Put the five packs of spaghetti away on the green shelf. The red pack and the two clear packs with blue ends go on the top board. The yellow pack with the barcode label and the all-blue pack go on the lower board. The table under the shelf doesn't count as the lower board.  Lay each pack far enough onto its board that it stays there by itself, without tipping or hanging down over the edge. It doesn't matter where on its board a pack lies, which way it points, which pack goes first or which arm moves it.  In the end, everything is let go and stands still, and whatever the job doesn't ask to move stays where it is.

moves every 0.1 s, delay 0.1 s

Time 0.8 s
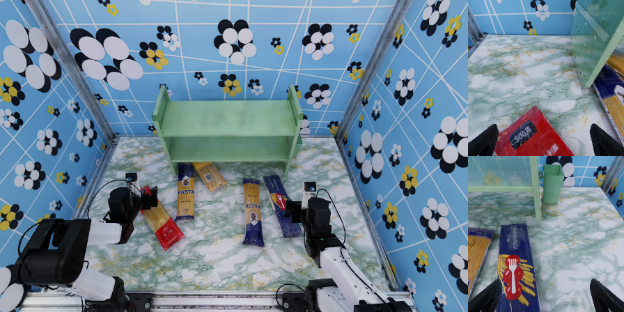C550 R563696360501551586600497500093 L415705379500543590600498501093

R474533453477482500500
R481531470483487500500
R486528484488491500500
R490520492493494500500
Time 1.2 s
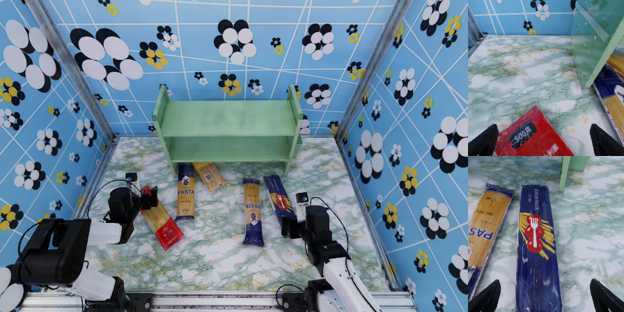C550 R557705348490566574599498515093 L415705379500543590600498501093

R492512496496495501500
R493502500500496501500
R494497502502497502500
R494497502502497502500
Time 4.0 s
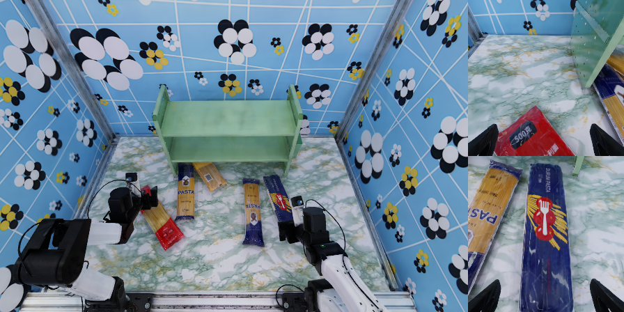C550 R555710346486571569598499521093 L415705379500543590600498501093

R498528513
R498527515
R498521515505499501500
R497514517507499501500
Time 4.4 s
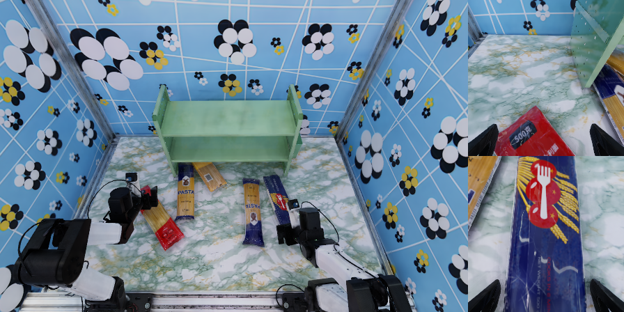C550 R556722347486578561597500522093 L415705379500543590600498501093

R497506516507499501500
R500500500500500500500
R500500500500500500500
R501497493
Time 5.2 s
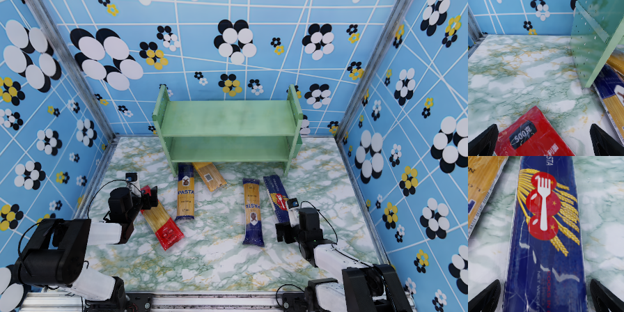C550 R555721349485574565597500523093 L415705379500543590600498501093

R501504495497500499500
R501504496497500499500
R501504496
R501504496
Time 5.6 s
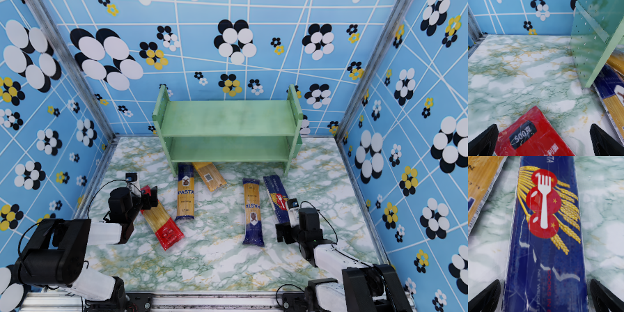C550 R555721349485575565597500523093 L415705379500543590600498501093

R501506498
R502509501
R502512502
R502511504
R501512502
R502515498
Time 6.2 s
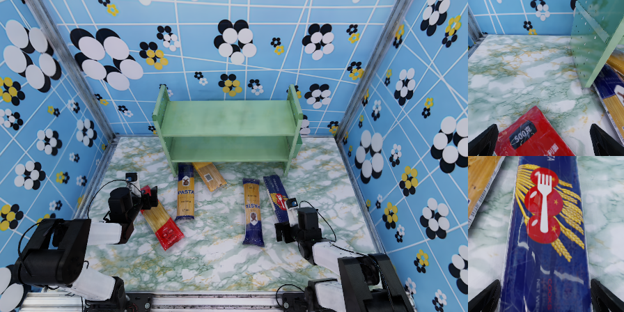C550 R555723351484574565597500523093 L415705379500543590600498501093

R503515494497501498460
R504516490495501498460
R504516487493501498460
R505516487493502498460
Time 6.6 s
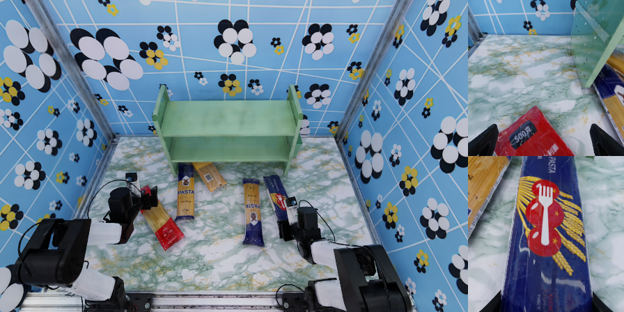C550 R554723353483571568597500524063 L415705379500543590600498501093

R505516487492502498460
R505516487492502498460
R505516487492502498460
R505516487492502498490
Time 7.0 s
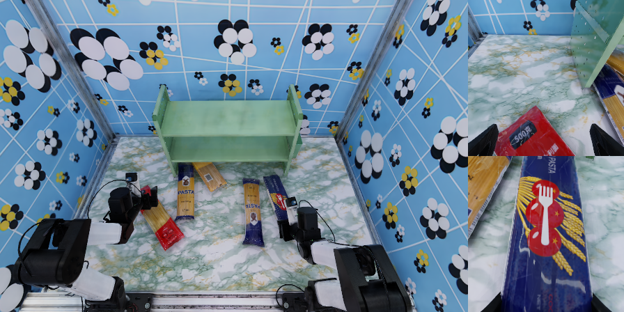C550 R554723353483571568597500524062 L415705379500543590600498501093

R505504492496502498490
R504492497499501499490
R504482503504501499490
R502472511509501500490
R501462516513501501490
R501451520517501502490
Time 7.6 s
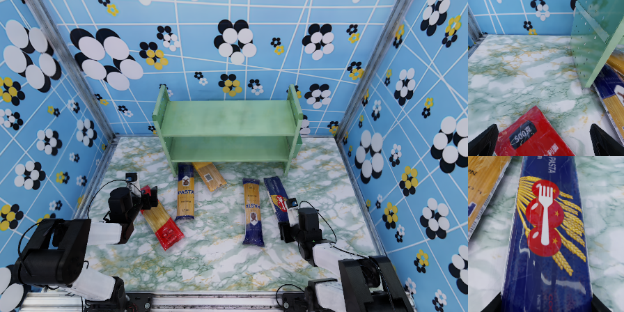C550 R554722350483573566597500524062 L415705379500543590600498501093

R499440518519501502490
R496431516520500502490
R491423510517500503490
R486416506515500503490
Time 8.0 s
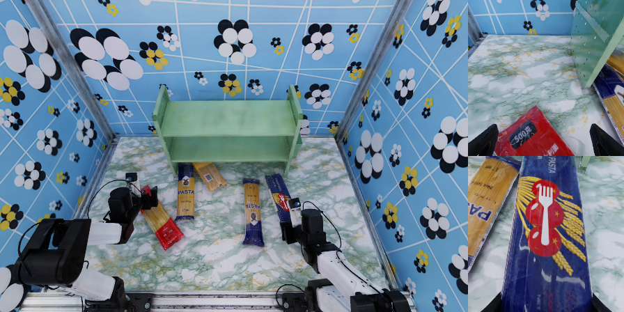C550 R554714348483569570597499524062 L415705379500543590600498501093

R483413511514500504490
R484414514513502504490
R489426521512505504490
R492434524512506504490
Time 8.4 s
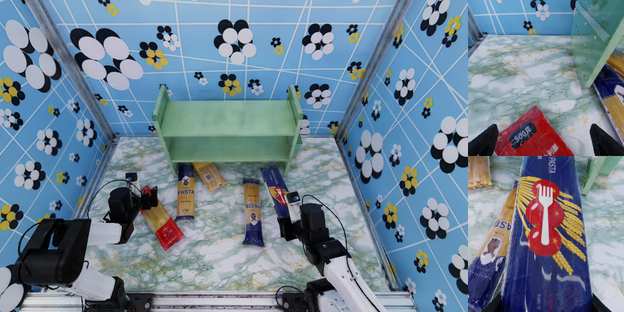C550 R549698346480567571596499528062 L415705379500543590600498501093

R496445524512506504490
R498452523513505505490
R498454522515504505490
R497453523517503505490
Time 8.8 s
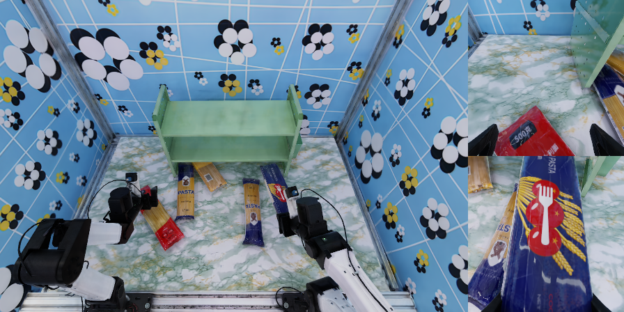C550 R549695346483571568597499526062 L415705379500543590600498501093

R496451524518503505490
R496450525518503505490
R496451525518503505490
R495450525518503505490
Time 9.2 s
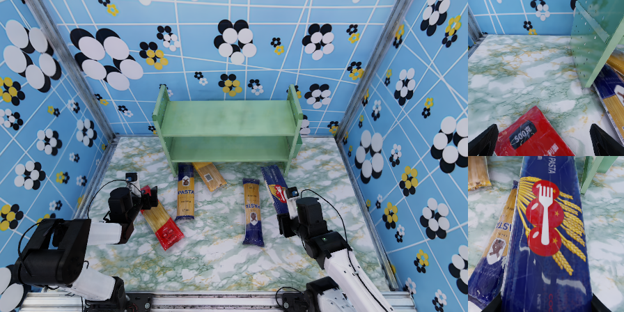C550 R549695346483572568597499525062 L415705379500543590600498501093

R495450525519503506490
R495450526519502506490
R495450526519502506490
R495450526519502506490
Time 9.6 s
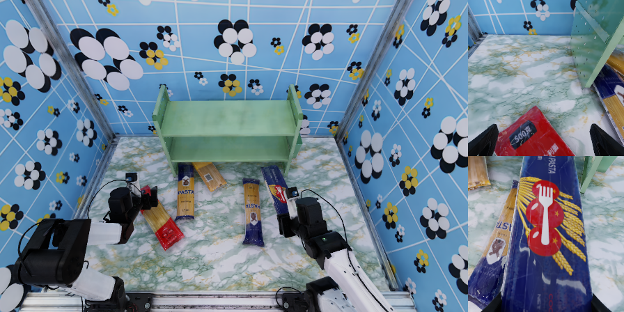C550 R549695346484572568597499525062 L415705379500543590600498501093

R492442532519502506490
R490433539519503506490
R487424555520504506490
R485417567521505506490
R483420580521507506490
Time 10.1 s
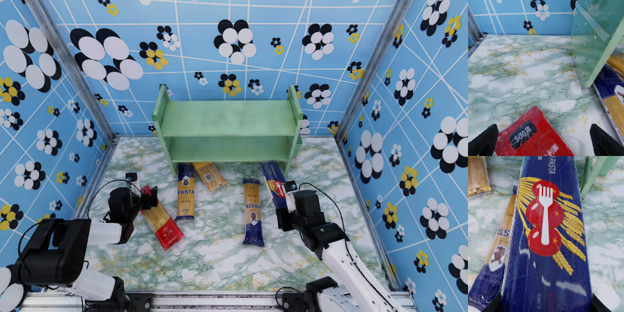C550 R547692351484573566597499524062 L415705379500543590600498501093

R483425588522508506490
R483431593525509507490
R484435594527509508490
R485437593531509508490
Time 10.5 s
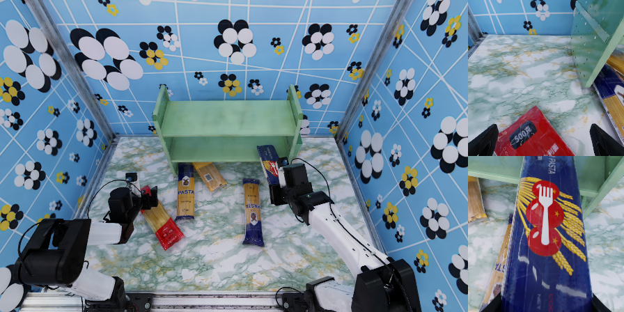C550 R543687370488574566598498520062 L415705379500543590600498501093

R486437594534510509490
R489440587535509509490
R490442580535508509490
R492443567534507508490
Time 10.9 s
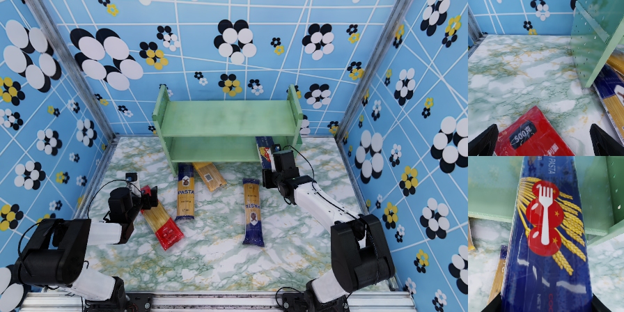C550 R539692390491569572599498515062 L415705379500543590600498501093

R493445559532506508490
R496443547528505507490
R497443538525505506490
R498442531522504506490
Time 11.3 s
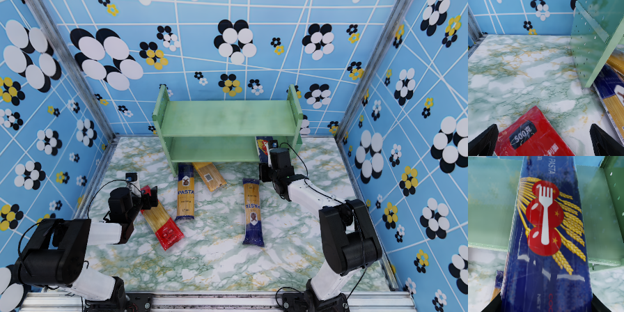C550 R538692397490562578599499513062 L415705379500543590600498501093

R498443530522504506490
R498443529521504506490
R498443529521504506490
R498443529521504506490
R498443529521504506490
R498443529521504506490
R498444528521504505490
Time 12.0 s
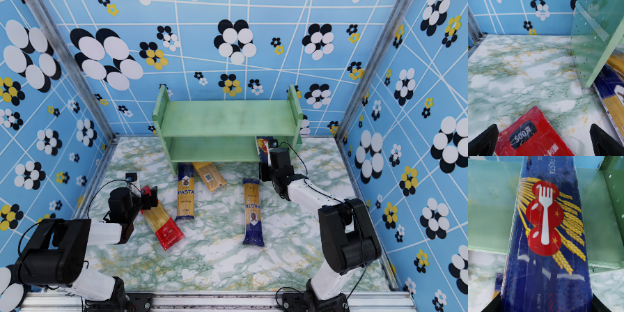C550 R538691398491561578599499512062 L415705379500543590600498501093

R498449525520503505490
R498459519517502504490
R498469513513501503490
R498470512512501503490
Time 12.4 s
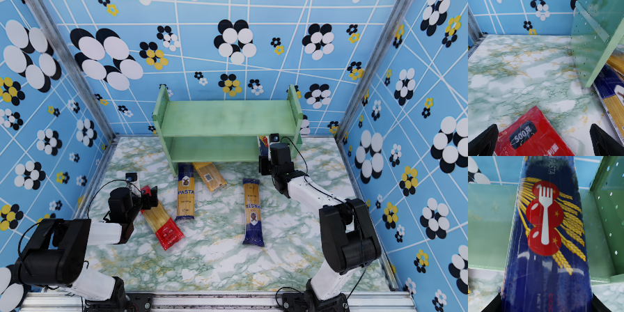C550 R537686401492556583599500510062 L415705379500543590600498501093

R498470513512501503490
R498482510511501503490
R499493507509500502490
R499509501503500501490
R501524495497500499490
R501529491494499499532
R502529489492499498532
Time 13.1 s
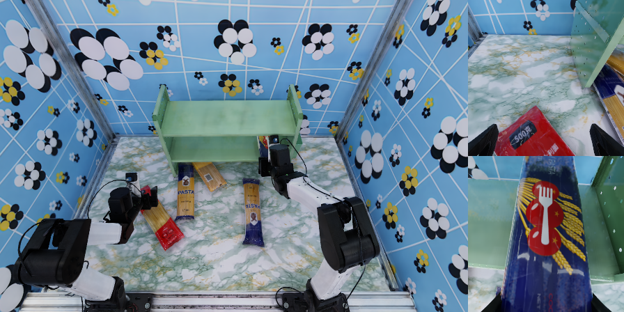C550 R538690401492558581599499510065 L415705379500543590600498501093

R501521491494499499527
R502527487491499498500
R503522478490499498500
R504516470490499498500
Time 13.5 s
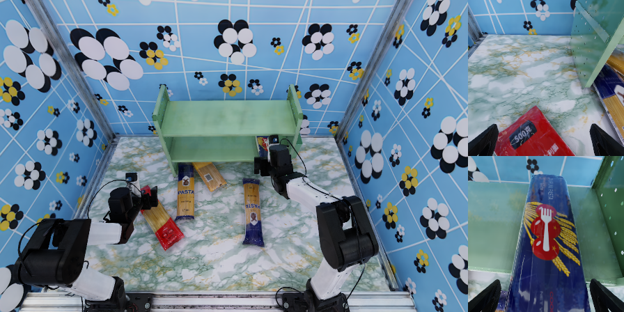C550 R537688402492555583599500510092 L415705379500543590600498501093

R506502453490500498500
R508493437489500497500
R503503419485502496500
R496520409481503496500
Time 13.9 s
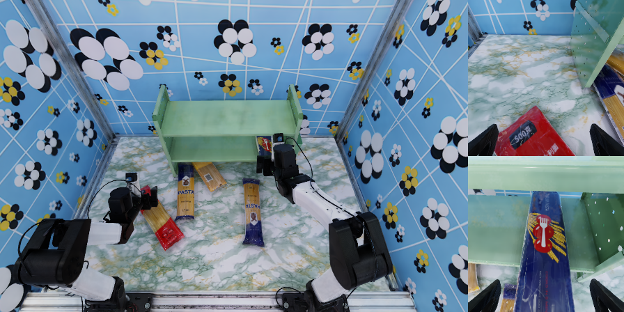C550 R538676394492550586600502509092 L415705379500543590600498501093

R486558407476504494500
R483585412473506493500
R483600420473508491500
R486599426476509491500
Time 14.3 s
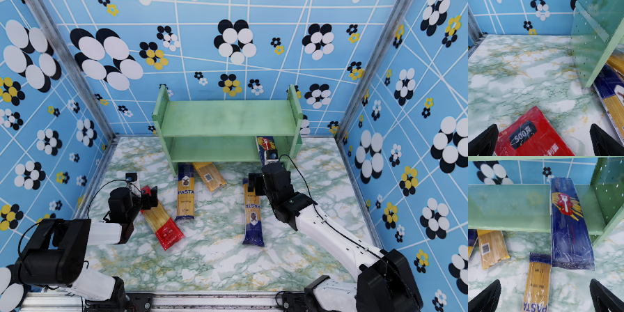C550 R528677372489555583599505510092 L415705379500543590600498501093

R494588439481510491500
R501582450484510491500
R511573467486509490500
R516563479489507491500
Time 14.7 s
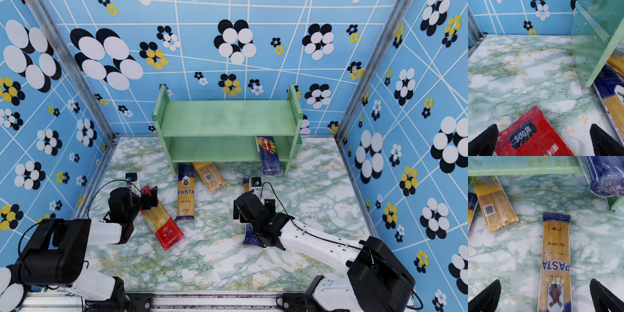C550 R518696357492565576600506506092 L415705379500543590600498501093

R519547485492505491500
R520538484492503491500
R521532483492502490500
R522532482491501489500
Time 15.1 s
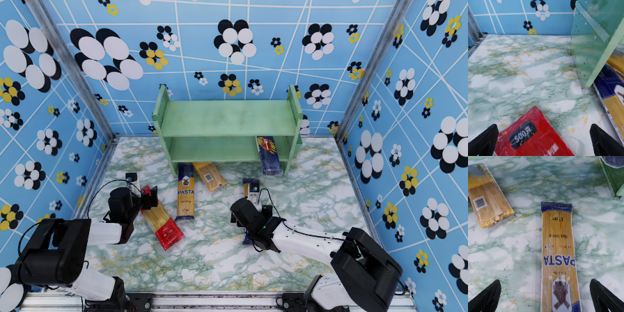C550 R517701357494565576600508501092 L415705379500543590600498501093

R523534481490501488500
R523535481490500487500
R523535480490500487500
R523535480490500487500
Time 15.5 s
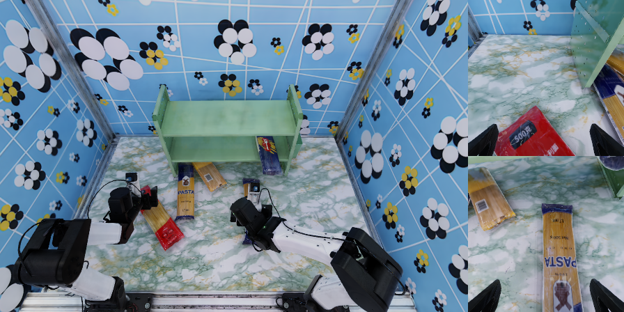C550 R517701357494564576600509501092 L415705379500543590600498501093

R523535480490500487500
R523535480490500487500
R524535480490500487500
R524536480489500487500
R524536479489500487500
R523536479489500487500
R523536479489500487500
R523536479489500487500
R523536479489500487500
R523536479489500487500
R524536480489500487500
R524536479489500486500
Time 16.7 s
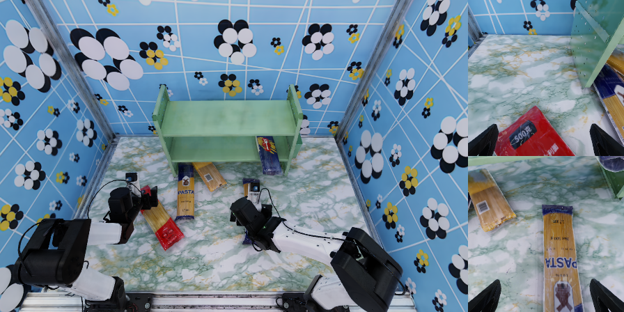C550 R517701357494564576600509500092 L415705379500543590600498501093

R522532481490500487500
R519528483491500488500
R519527484491500489500
R519527483491500489500
R519527483491500489500
R519527483491500489500
R519527483491500489500
R519527483491500489500
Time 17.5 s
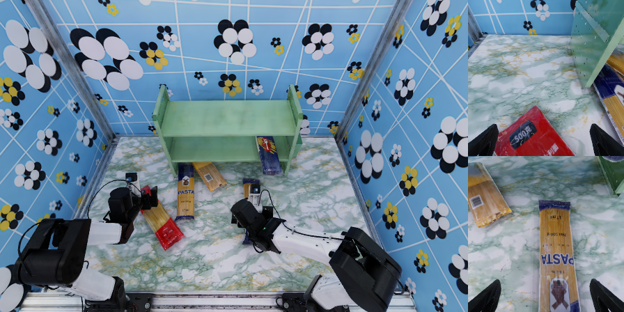C550 R518703356495566575600507500092 L415705379500543590600498501093

R517524485492500490500
R512516489494500493500
R506508494497500496500
R504504497498500497500
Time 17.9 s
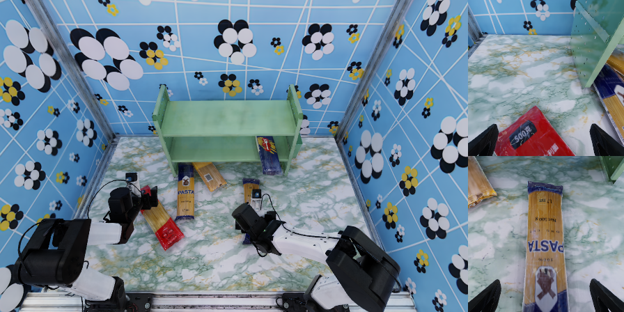C550 R522709353500570571600500500092 L415705379500543590600498501093

R503504497
R503504497
R502503497
R502502498
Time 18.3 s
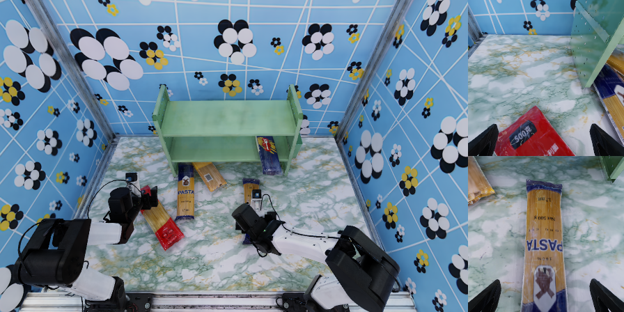C550 R522709353501571571600499500092 L415705379500543590600498501093

R502502498
R502513501499499498500
R501523504
R501533506500498498500
R499533509501497500500
R497525511502497502500
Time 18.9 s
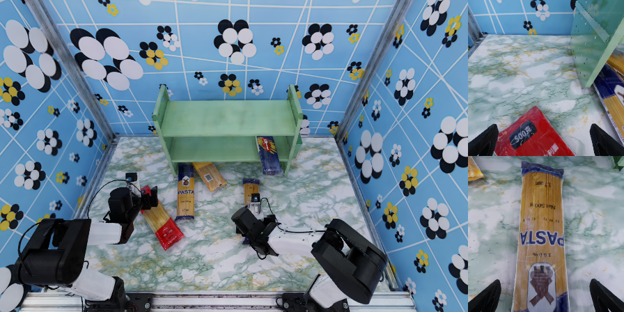C550 R523718352503572569600495500092 L415705379500543590600498501093

R494517512503497503500
R493510510503497504500
R496511505501497502500
R499514501
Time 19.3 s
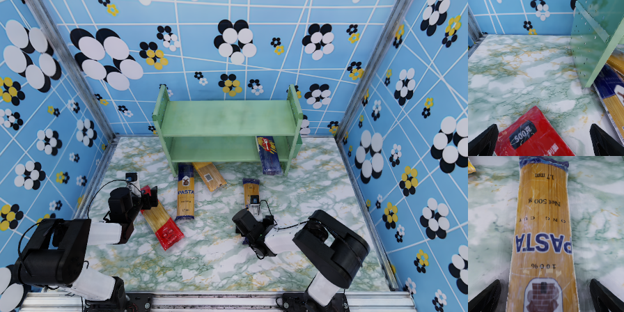C550 R522723356501569572600498500092 L415705379500543590600498501093

R501517500497498499500
R502517498496498499460
R504517495495498498460
R502518492493497498460
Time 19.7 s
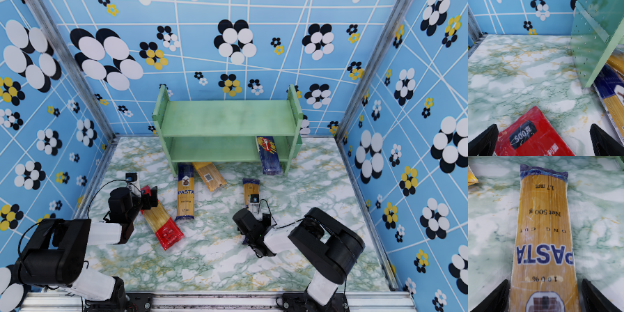C550 R522722358501566575600499500070 L415705379500543590600498501093

R502519491493497498460
R502519491493497498460
R502519490493497498460
R502519490493497498490
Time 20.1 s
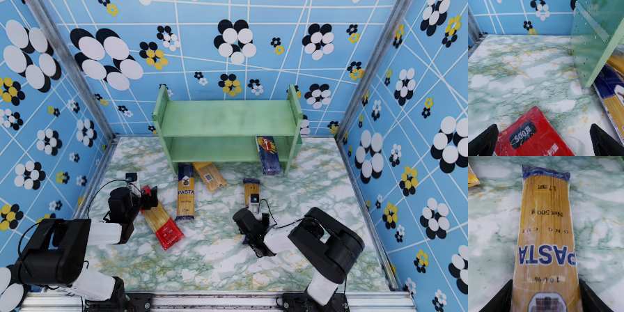C550 R522722358501566575600499500064 L415705379500543590600498501093

R503519490493497498490
R500509493495497499490
R498499495497498501490
R497488498499499502490
R495478502501500503490
R493463502503500504490
R490449505505500506490
R483432506507498507490
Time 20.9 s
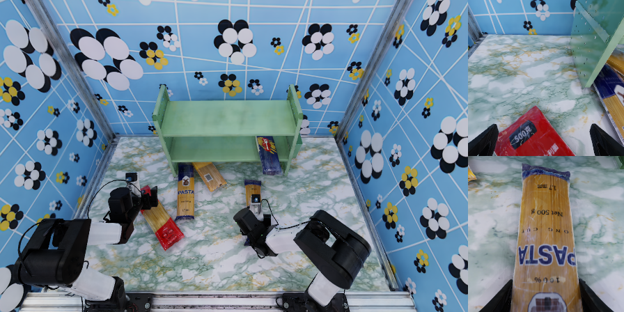C550 R523721356502569573600497500064 L415705379500543590600498501093

R475417508509497509490
R471405508510495509490
R473400505509495509490
R482400503507496507490
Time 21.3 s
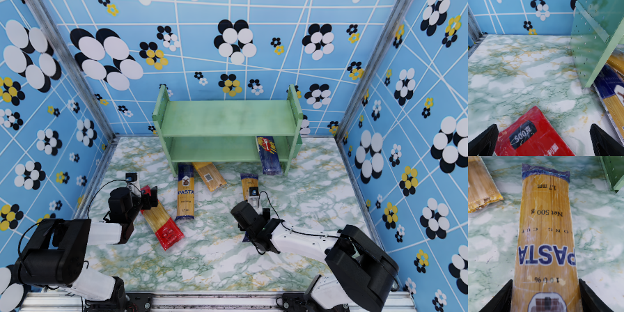C550 R519704355498568573600499504064 L415705379500543590600498501093

R488401501507496505490
R496402503507497505490
R500401505508498505490
R505406509508499505490
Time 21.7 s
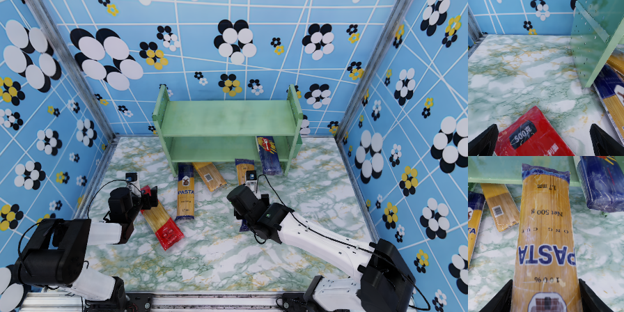C550 R516681355494568573600500508064 L415705379500543590600498501093

R507409513509500505490
R510421516509501505490
R510432518509501505490
R505450514508501505490
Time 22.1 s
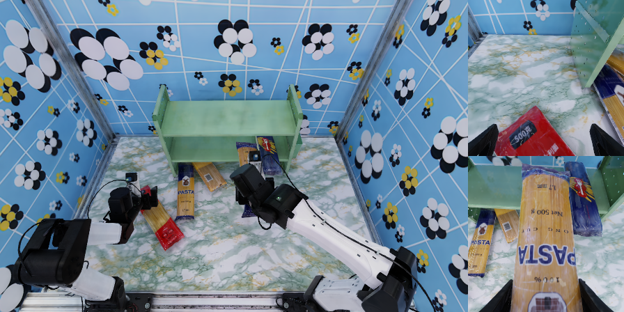C550 R518659358494566575600501507064 L415705379500543590600498501093

R500464510507500504490
R497470507508499505490
R496468508509499507490
R495464509510499508490
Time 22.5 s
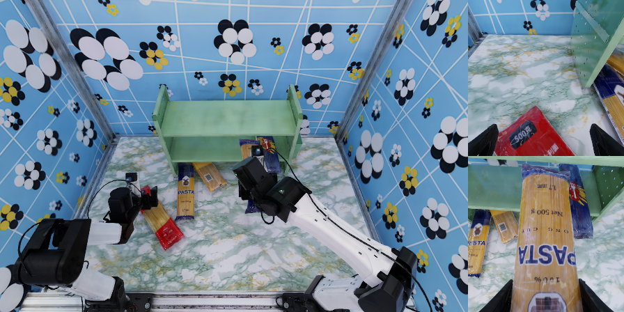C550 R520660358496568573600498507064 L415705379500543590600498501093

R495463510511500508490
R495463510511500508490
R495462511511500509490
R495462511512500509490
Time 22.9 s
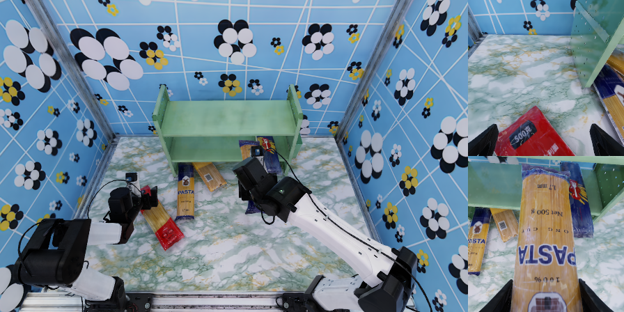C550 R520660358496569572600497508064 L415705379500543590600498501093

R498453517512502509490
R501443523513503509490
R506431538514504510490
R510424548515505510490
R513428560514504508490
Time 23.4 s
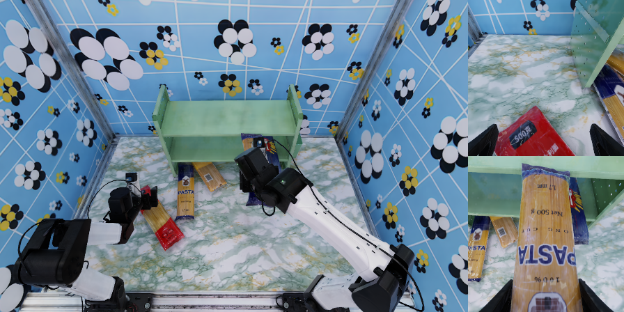C550 R521654363498568573600499504064 L415705379500543590600498501093

R513435566513502506490
R511447569511500505490
R510453570511498504490
R509457569512497504490
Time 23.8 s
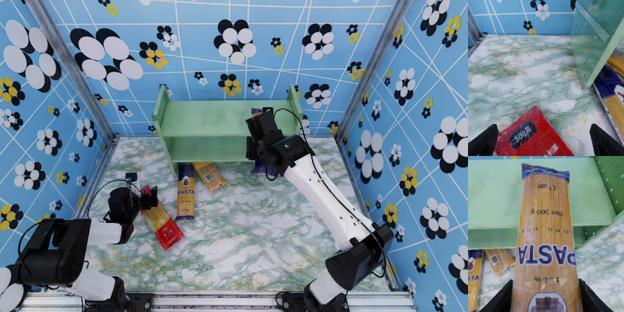C550 R527645384503568574600499497064 L415705379500543590600498501093

R509457570513497505490
R509458568514497505490
R508459567515498505490
R507464558516497504490
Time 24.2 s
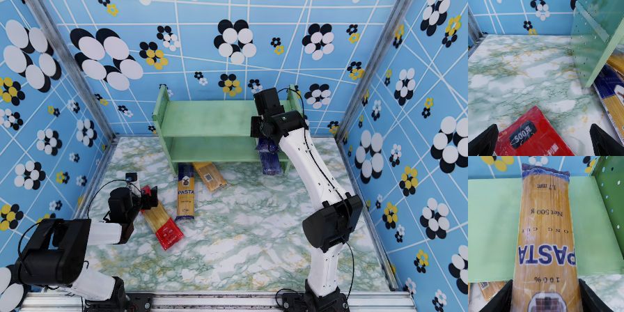C550 R531647406505569572600499495064 L415705379500543590600498501093

R505467550515497504490
R503470536515497504490
R500467530516497504490
R499461518516497504490
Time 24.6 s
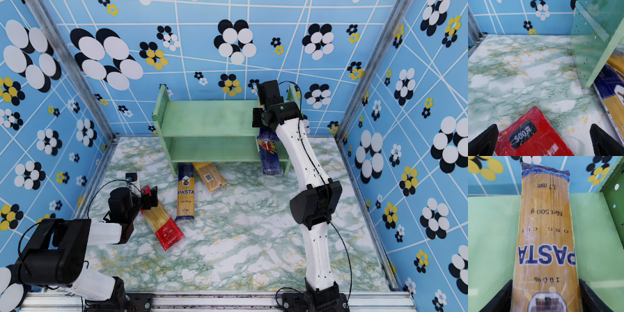C550 R534652421505569572600498495064 L415705379500543590600498501093

R498459514516497504490
R498459513516498505490
R498459513515498505490
R498459513515498505490
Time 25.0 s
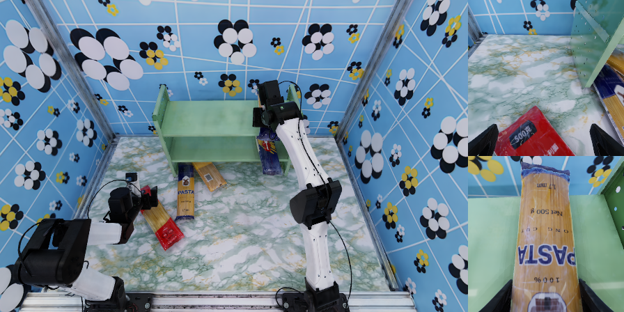C550 R534652421505569572600498495064 L415705379500543590600498501093

R498459513515498505490
R499459511515498505490
R499459510515498504490
R499459510515498504490
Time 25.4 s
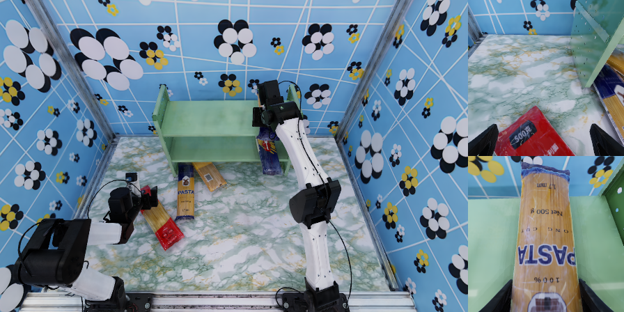C550 R534653422505569572600498495064 L415705379500543590600498501093

R499459510515498504490
R499459511515498504490
R499459510515498504490
R499459510515499505490
R499459510515499505490
R498459510515499505490
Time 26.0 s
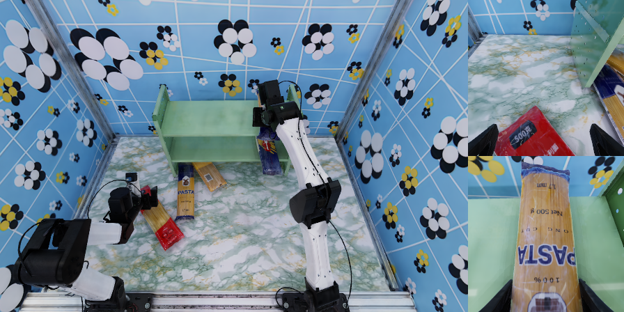C550 R534653422504569572600498496064 L415705379500543590600498501093

R499459510515499505490
R498459510515499505490
R499459510515499505490
R498459510515499505490
R498459510515499505490
R499459510515499504490
R499459510515499504490
R499459510515499504490
R498459510515499505490
R498459510515499505490
R499460510515499504490
R499480507509499503490
R499501505504499502490
R499511502500499501530
